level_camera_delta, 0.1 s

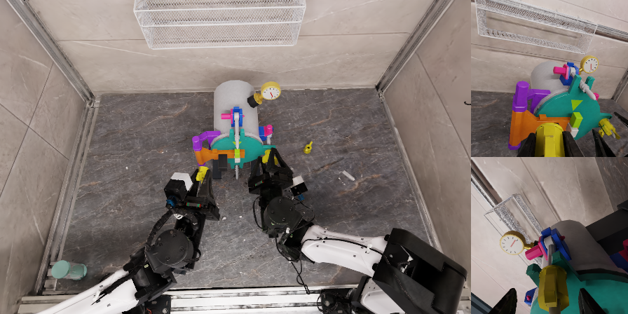R 85 624 318, -4 -1 100, -52 85 -1, 54. L -72 554 235, 19 0 98, 96 -22 -18, 21. Camera 838, 0 89 45, 100 0 0

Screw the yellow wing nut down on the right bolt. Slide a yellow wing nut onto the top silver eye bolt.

R506511501498503472501 L500500500500500500489
